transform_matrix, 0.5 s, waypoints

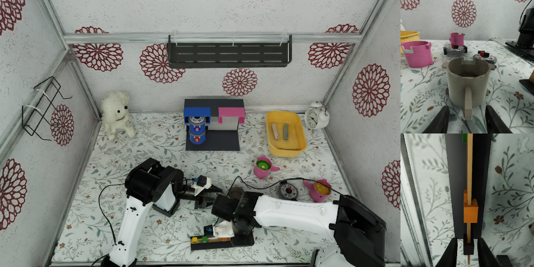R 123 -69 53, 1 -1 -100, 100 5 1, 27. L 280 -15 32, -10 -99 -8, -99 10 3, 41. Camera -124 62 897, 64 -1 -77, -2 -100 0
right matrix: -0.046 0.999 0.007 0.123 0.999 0.046 -0.006 -0.069 -0.006 0.007 -1.000 0.053; gripper: 0.027
left matrix: 0.021 -0.995 -0.099 0.280 -0.085 0.097 -0.992 -0.015 0.996 0.029 -0.083 0.032; gripper: 0.041

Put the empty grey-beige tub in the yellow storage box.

right matrix: 0.187 0.981 0.046 0.151 0.969 -0.192 0.157 -0.075 0.163 0.015 -0.986 0.120; gripper: 0.051
left matrix: 0.046 -0.993 -0.111 0.273 -0.088 0.107 -0.990 0.043 0.995 0.055 -0.083 0.063; gripper: 0.042
